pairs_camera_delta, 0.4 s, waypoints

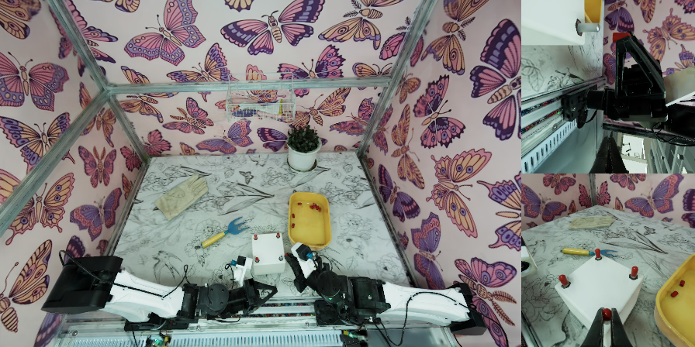R 89 266 716, -65 -33 69, 74 -50 45, 8. L 36 340 659, 94 -7 33, 20 -68 -71, 0. Camera 874, -2 -65 -76

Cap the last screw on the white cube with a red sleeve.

R: position x=-13 y=-6 z=+1 rotation rx=+0.5 ry=-2.3 rz=+0.7 grip=-3 | L: position x=+0 y=+0 z=+0 rotation rx=-0.1 ry=+0.3 rz=-0.2
